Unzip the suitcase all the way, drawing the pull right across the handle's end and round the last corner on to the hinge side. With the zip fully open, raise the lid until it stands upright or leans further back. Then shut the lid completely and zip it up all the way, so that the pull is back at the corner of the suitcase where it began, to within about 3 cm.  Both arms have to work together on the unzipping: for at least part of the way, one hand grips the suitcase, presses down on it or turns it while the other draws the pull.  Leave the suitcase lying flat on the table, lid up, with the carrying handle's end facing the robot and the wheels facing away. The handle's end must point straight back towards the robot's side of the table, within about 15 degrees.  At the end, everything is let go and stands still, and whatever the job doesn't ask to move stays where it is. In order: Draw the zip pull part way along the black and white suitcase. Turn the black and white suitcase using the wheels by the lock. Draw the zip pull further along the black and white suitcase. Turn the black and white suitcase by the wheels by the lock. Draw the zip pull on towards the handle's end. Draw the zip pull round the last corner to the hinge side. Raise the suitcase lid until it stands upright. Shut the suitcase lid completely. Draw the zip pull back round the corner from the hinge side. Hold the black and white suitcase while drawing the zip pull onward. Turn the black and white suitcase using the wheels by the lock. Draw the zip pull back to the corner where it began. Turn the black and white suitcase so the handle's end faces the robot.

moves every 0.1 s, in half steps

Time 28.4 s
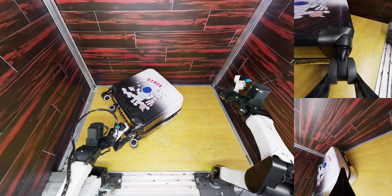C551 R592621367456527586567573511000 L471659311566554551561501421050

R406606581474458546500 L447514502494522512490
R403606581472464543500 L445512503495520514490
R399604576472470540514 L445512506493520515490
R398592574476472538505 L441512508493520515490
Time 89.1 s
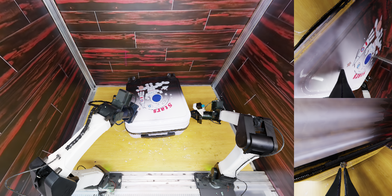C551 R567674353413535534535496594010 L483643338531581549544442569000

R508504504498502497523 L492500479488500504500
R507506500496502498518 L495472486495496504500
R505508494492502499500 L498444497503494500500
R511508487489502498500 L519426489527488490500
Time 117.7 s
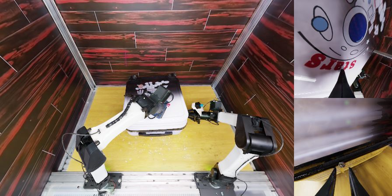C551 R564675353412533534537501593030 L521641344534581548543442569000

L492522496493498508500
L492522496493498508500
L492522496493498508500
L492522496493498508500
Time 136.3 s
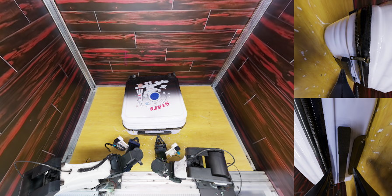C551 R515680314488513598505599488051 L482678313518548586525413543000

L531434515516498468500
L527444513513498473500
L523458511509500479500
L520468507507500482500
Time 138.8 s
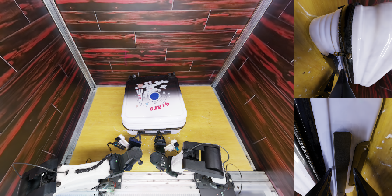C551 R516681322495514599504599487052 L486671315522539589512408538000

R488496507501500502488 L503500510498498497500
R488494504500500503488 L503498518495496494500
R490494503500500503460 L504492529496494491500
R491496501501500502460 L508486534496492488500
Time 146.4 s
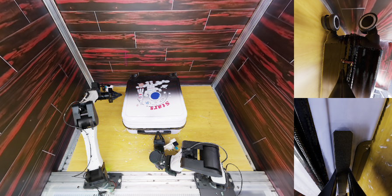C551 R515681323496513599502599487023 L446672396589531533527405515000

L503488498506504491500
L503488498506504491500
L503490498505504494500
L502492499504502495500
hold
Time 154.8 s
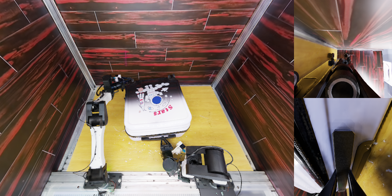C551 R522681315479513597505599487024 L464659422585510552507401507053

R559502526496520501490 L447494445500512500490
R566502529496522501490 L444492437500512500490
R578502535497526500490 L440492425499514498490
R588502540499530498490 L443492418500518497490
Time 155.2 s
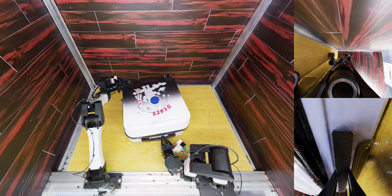C551 R522681316472517595505599484024 L456659417582511557508401507053

R601502547498534497490 L443490405502518496490
R612502555496536495490 L446490396502520496490
R619502562495536496490 L449492383501522494490
R623502566495536496490 L459492376501524494490
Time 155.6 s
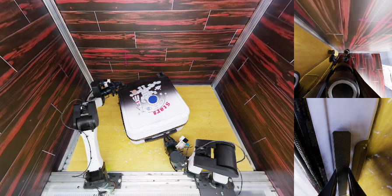C551 R526681320468521592508598481024 L445659409577510563508401507053

R622502569493534498490 L469492369501524494490
R626502574494534499490 L477492361501526494490
R631500580494532499490 L491492355501528494490
R630500583494532502490 L505494355501532494490
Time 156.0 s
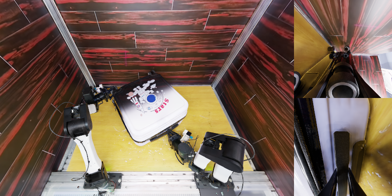C551 R533681328460525588514597479024 L434659397570510571507401508053

R625500582495528504490 L522494357501534494490
R618500580494526505490 L533496362501536494490
R610502576493522508490 L541496366501538494490
R600502573494518509490 L546496370501540494490
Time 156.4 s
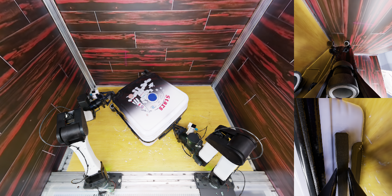C551 R543681337453527584520596480024 L432659384568510573506401508053

R592504572494514512490 L548496373501538494490
R585506572492510513490 L547498374502536496490
R578508577492504516490 L550498375502534496490
R574510577492502516490 L554500374501536494490
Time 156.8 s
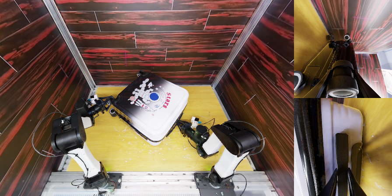C551 R550681345443526578522596484024 L433659372567511573507401508053

R572510581491498519490 L560502372498536494490
R567512582490494520490 L565504368498536494490
R566512588489492518490 L574506364495536494490
R562512591487490519490 L580506362495536494490
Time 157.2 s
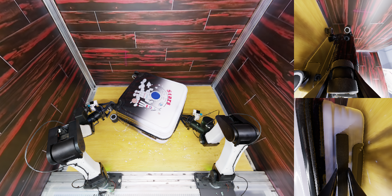C551 R555681354431521569520597490024 L437659361566511574508401508053

R557512595486490518490 L586508363492536493490
R552512595483490517490 L590510365490536493490
R545512596482492516490 L594512372490534493490
R542512595482492513490 L600512375488534494490
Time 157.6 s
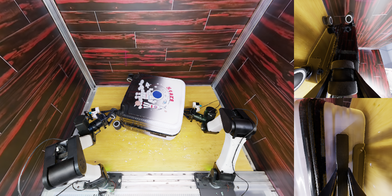C551 R561681367416515552516599497023 L445659344567514573510401511053

R535512596482494513490 L603514383487534492490
R531512596481496511490 L600516390482530493490
R521512593479498508490 L596516400484524495490
R512512591479498505490 L590518410483518497490
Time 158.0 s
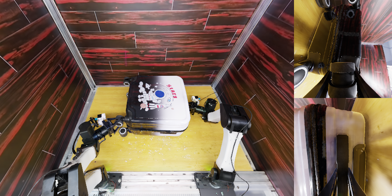C551 R565680379408511538512599500023 L458659332571518568511402515053

R506512590479500505490 L589518418484516499490
R503510589480500503490 L591518424488518504490
R500510584480504500490 L586514432493520508490
R495510578482506499490 L581512438496520508490
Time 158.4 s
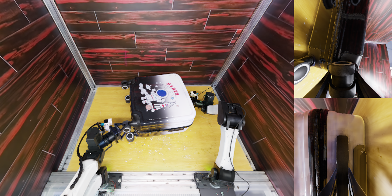C551 R567680389404509528510600501023 L470659323572522566512403520054

R491508566480508497490 L566510452499516506490
R488508558482510496490 L550506463501512504490
R488508548484512495490 L532504476502508503490
R489506543484512495490 L523498483505506504490
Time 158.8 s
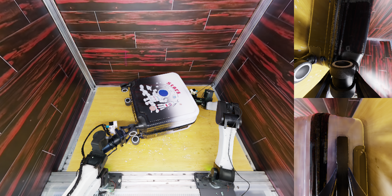C551 R568680394403508524509600502023 L477659318573524564514403520054

R489506535485514493490 L508496494507502502490
R491504531485514493490 L498494501508498501490
R490504530485516493490 L497496500508502501490
R491504531485516493490 L500496497508504501490
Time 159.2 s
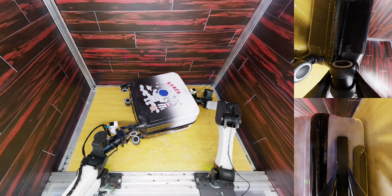C551 R568680394403508523509600502023 L478659318573524564514403520054

R491504531485516493490 L500496497507502502538
R491504531485516493490 L500496497508502501538
R491504531485516493490 L499496498508502501533
R491504531485516493490 L491500504506498501500
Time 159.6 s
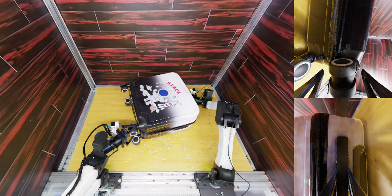C551 R568680394403508523509600502023 L479659317575524562515403519091

R491504531485516493490 L488498507506496501500
R491504531485516493490 L489496508506494501500
R491502529485516493490 L489498508506494501500
R496502525485514496490 L492500506503496500500
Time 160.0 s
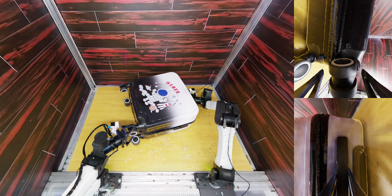C551 R566680395403509524510599502023 L479659317575524562516403518091

R501504522485514496490 L492504503501498502500
R507504520486514498490 L494504492497502502500
R513504518486512498490 L491508481494504502500
R515504514488512497490 L477506475493500500500
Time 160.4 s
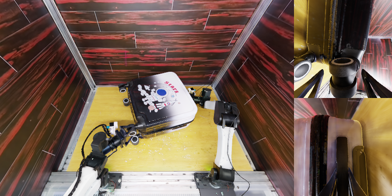C551 R564680396404510524511599501023 L477659316574523563516403517091

R517504513489510498490 L462504471491496501500
R517504510489510498490 L476496480494488502500
R517504510489510498490 L500488490496484501500
R517502510489510498490 L533482501498486504500
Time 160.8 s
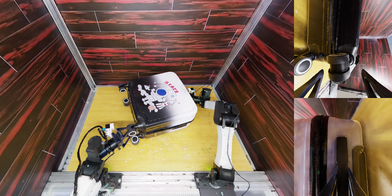C551 R564680396404510525511599500023 L475656313572520566516402513091

R516502508489510498490 L541472515501480504500
R514502509492508499490 L544458527506474508500
R510502507492508499490 L546444536511470509500
R508502507492508499490 L548432539517464510494
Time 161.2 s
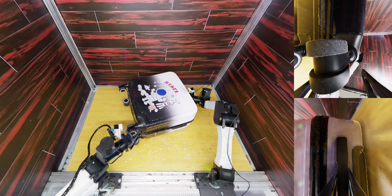C551 R564680397404511525511599500023 L486656311572526564523404514091

R509502506492506499490 L549426541520462510494
R508502504492506499490 L552424537520456507476
R508502504492506499490 L549424536521452505480
R507502502491504501490 L544436533518444497464
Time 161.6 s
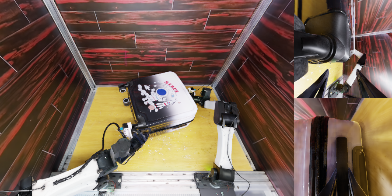C551 R564680397404511526512599500023 L501650312563529573532406510061

R507502502491504501490 L537448530515440489474
R507502500491504501490 L530474528512432479463
R507502500491502501490 L528486524510428470476
R506502498491502501490 L525510521510428463476
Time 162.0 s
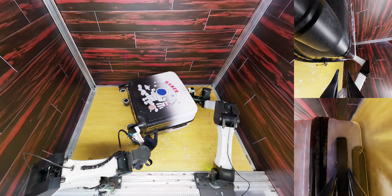C551 R564680397404512527512599500023 L511653312544526586530406513015

R506502498491502501490 L523520521510428456488
R504502499491502501490 L520530517512430452488
R504502499491502501490 L522538516511434450500
R506502498491502501490 L521536512511444455500
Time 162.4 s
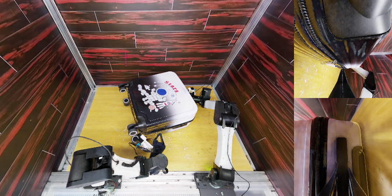C551 R564680398404512527513599500024 L517663313524519595517403515000

R505502496492502503490 L517538510513452461500
R505502496494500502490 L509530506510466473500
R503502498494500502490 L508526504508476484500
R505502496494500502490 L501508502505484489500
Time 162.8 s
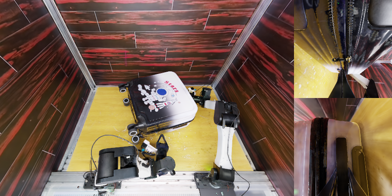C551 R565680398405513528513599499024 L520671315510513599502401513000

R503502498495500504490 L502500499502488493500
R502502496495500504490 L499498498502490496500
R502502496 L499500498502492499500
R502502496 L498502497501494502500
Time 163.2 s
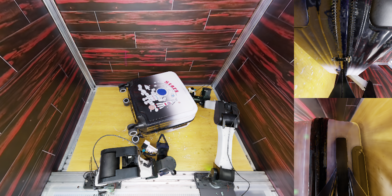C551 R565680398405513528513599499024 L520671315508512599498401512000

R502502496 L499504496501494502500
R502502496 L500504497
R502502496 L499506498
L497508500
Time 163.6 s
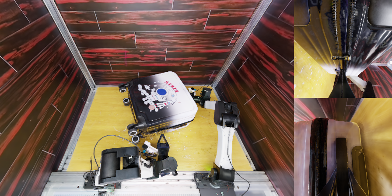C551 R565680398405512528513599499024 L521670315506511599497401511000

L497506500
hold
hold
hold
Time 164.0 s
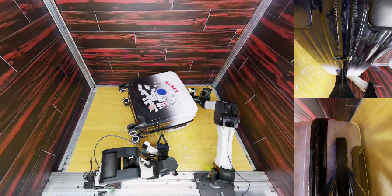C551 R565680398405512528513599499024 L520671315505511599499401511000

hold
L497498510501496502500
L495496516503492500500
L491496529504486499500
L489494540506482498500
L486494538503484498500
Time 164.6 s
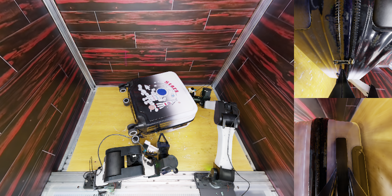C551 R565680398405512528512599499024 L520672318500510599499401510000

L484494526503488498500
L474494509500492497500
L463496500
L438498493496496498500
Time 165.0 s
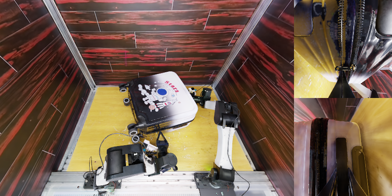C551 R565680398405512529512599498024 L517673319497510599500401510000

L417494489495498496500
R496502498 L408488486494502495500
R496500498 L402492485494502495500
R496502498 L406498487490508500500
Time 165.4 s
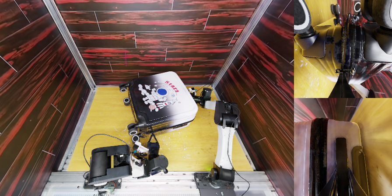C551 R565680398405512529512599498024 L505673316501514599499401514000

R496500498 L413500489488514504500
R496500498 L430498496485522503500
R496502498 L446500500484528502500
R496500498 L464502502484534505500
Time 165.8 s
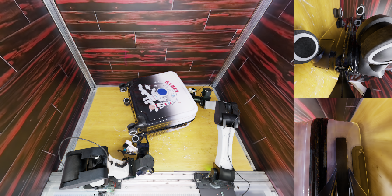C551 R565680398405512529512599498024 L493672315511521597500402521000

R496500498 L474504502485538506500
R496500498 L481506501487538509500
L484508502490538510500
L488510501491538509500
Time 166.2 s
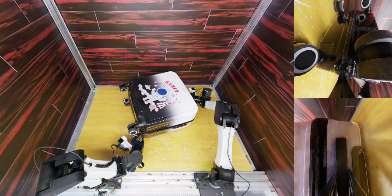C551 R565680398405512529512599498024 L489671316525526593504404526000

L490510500494536509500
L493510498496536508500
L496508498498536507500
L496508498496534505500
